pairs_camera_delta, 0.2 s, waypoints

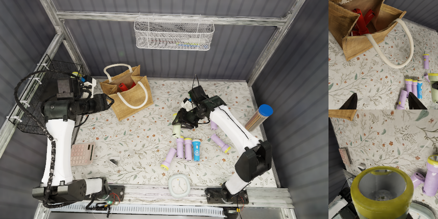R 63 73 851, -63 42 65, 78 40 49, 34. L -254 -28 762, 38 -12 92, 89 -21 -40, 61. Camera 968, 0 -53 -85

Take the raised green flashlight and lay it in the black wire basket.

R: position x=-45 y=-30 z=-15 rotation rx=+1.4 ry=-8.9 rz=+3.8 grip=-34 | L: position x=+40 y=+19 z=-8 rotation rx=+0.2 ry=+8.1 rz=-4.2 grip=+1
